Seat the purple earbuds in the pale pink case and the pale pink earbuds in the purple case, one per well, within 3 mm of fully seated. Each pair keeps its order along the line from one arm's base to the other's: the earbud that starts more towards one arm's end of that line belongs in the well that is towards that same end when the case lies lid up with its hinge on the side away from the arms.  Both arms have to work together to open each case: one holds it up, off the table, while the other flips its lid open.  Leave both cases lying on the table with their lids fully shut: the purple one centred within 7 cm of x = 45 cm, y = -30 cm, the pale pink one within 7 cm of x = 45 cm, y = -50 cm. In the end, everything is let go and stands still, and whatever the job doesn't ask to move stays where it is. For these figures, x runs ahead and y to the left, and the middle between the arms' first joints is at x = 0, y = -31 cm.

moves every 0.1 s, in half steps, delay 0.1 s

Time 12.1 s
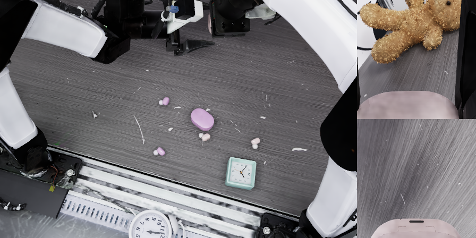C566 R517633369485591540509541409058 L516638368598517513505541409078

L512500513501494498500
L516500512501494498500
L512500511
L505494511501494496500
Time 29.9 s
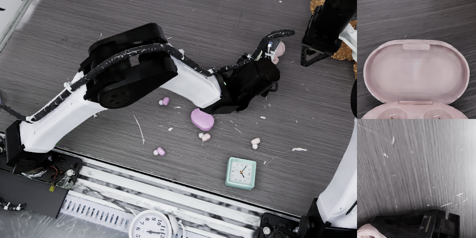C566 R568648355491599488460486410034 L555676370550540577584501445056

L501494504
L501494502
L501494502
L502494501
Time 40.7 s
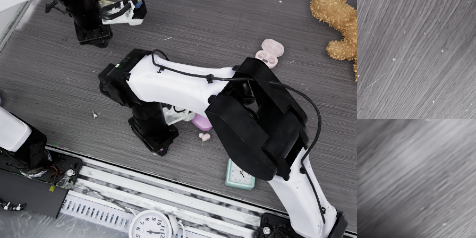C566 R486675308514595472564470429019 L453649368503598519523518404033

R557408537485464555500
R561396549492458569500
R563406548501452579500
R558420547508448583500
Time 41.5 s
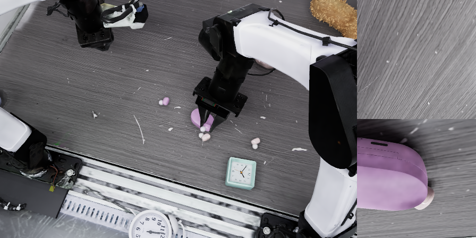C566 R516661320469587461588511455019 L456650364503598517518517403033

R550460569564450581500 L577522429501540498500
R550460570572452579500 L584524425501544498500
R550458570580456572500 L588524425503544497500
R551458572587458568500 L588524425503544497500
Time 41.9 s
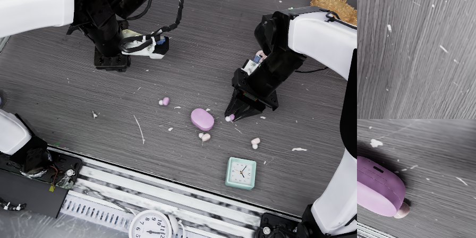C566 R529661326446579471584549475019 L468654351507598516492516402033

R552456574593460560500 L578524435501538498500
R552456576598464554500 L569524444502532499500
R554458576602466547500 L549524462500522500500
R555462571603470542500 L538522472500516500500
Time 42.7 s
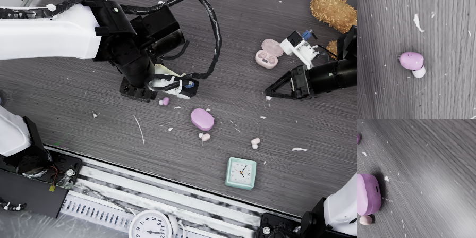C566 R553661340420559510558570542019 L482657339514598515470518406033

R561484569608486511500 L503510497
R562484567609488507500 L503512497
R563486569608492499500 L501510498
R563488569609494494500 L502506499
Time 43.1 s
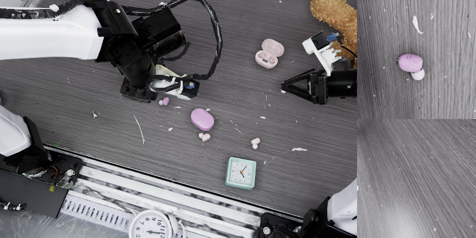C566 R563664346417547530553548570019 L482659339513598514469518406033

R557488564600496491500
R552484562593498489500
R541478552577498491500
R533474547562500492500
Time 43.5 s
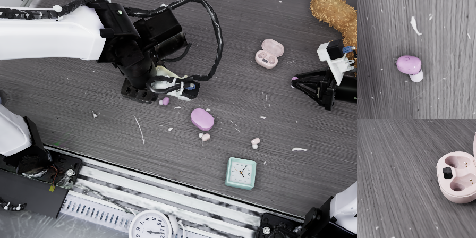C566 R570668351419538545554518582019 L482659339513598514469517406033

R524470539547500496500
R515470529533500498500
R512468526525498501500
R511470522521498502500
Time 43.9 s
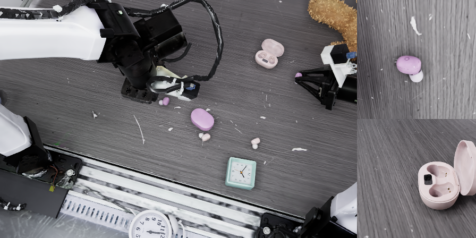C566 R572668353420534549554507584019 L482659339513598514469517406033

R510470520520498502500
R510470520518500503500
R510472520515500502500
R508478519510500499500
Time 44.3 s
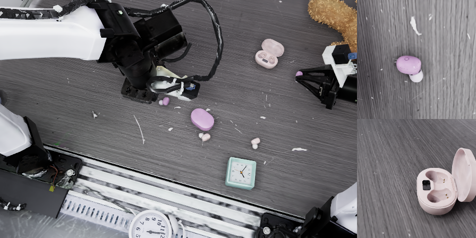C566 R572667354419531550554503584019 L482659339513598514469517406033

R506484513506500498500
R502492506
hold
hold
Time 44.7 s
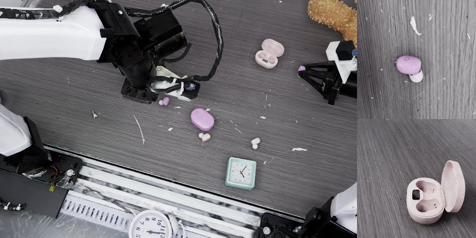C566 R573665356419529551554500584019 L482659339513598514469517406033

hold
R486500508498498501500 L509512502501498502500
R472502517 L518524503501496504500
R456504528496496501500 L531544507502494506500
R441508532495494504500 L542552515504490505500
R443510534494496502500 L542554521505488503500
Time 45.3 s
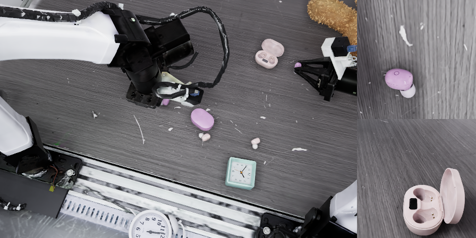C566 R568665360418529549552501586019 L485666338507599512468514406033

R453510533 L536548523506488498500
R473512523 L525528520507490496500
R481516520496506499500 L518518518507494494500
R485518519495506497500 L513516515505496496500
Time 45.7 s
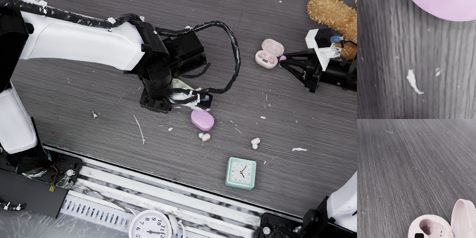C566 R562664364416527548550502586019 L489673340506599514471515405033

R485522519495504497500 L505514511
R484524517496504495500 L498512507
R488530516494504495500 L495506506
R491532513494504493500 L495504506
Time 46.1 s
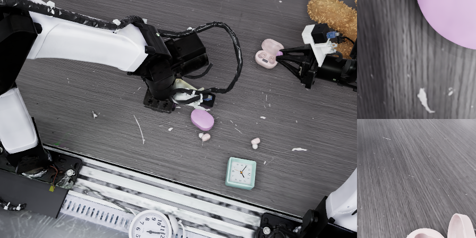C566 R560664366416526548550502586019 L490675340507599514472516405033

R493534511494504493500 L493504504502496501495
R495534510494504493500 L493504504502496501495
R497534511496504493500 L492504502502496501494
R499536511496504493500 L492504502501498502494
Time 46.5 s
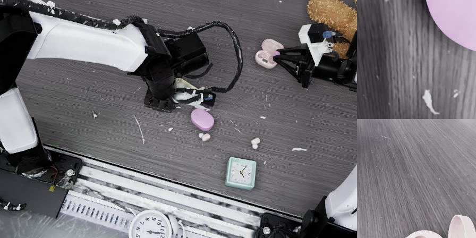C566 R559666367416526548550504586019 L490675341507599515473517405027

R499538511498504492500 L494502500501498502494
R501538510498504492500 L496500501500500500494
R501536510498504492500 L498500499500500500494
R501530510498504494500 L498500501500500500494
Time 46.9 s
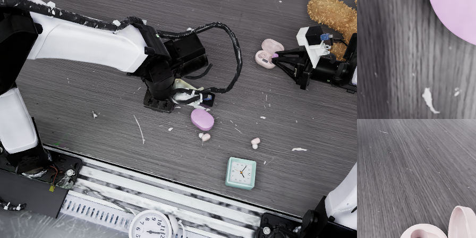C566 R559669367416526548551504586019 L490675341506599516473517405019

R501524510500504494500 L499500498500500500494
R500520508500504492500 L498500499500500500495
R500518506498504492500 L498500499500500500495
R500520506498504492500 L498500501500500500507
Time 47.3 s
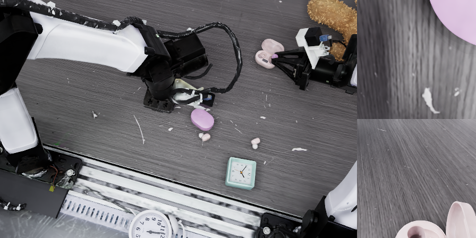C566 R559669368416526548551504586019 L490675341506599516473517405019

R500520506498504492500
R499518504498502494500
R499516502
R500512500
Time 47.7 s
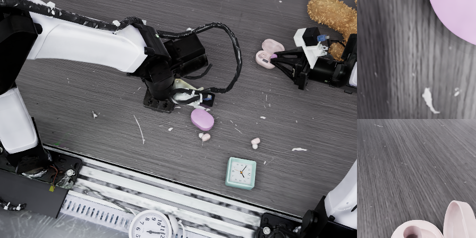C566 R559671368418529549552503585019 L490675341507599516473517405019

hold
hold
hold
R499500498500500500514 L499480498
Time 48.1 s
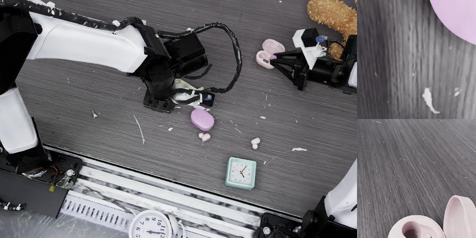C566 R559672368418529549552503585019 L490675341507599516473517405019

R497498497500500500506 L499462498497502497500
R496498495 L513432509489506484500
R496496493 L534404521482510468500
R504488486 L565386541472514450500
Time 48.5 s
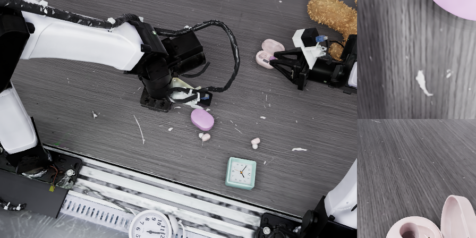C566 R559672369418529549552502585026 L489670342509599512473514405019

R513480479 L583380548468520441500
R522468470 L602402553462526436500
R531456464 L614424553459532435500
R537446464499504502500 L623460555458534436500
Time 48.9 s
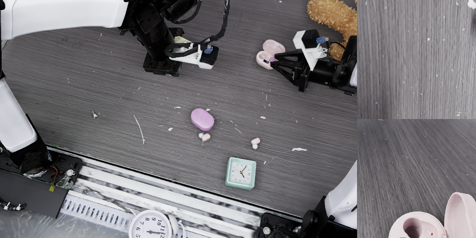C566 R561672366418531549552504585026 L500655355537593499473509404019

R536438468501508502500 L625478554456534436500
R522432475502524501540 L626478556458534431500
R509436474498540501540 L632468563460532424500
R495442483496556499533 L625474561462530424500
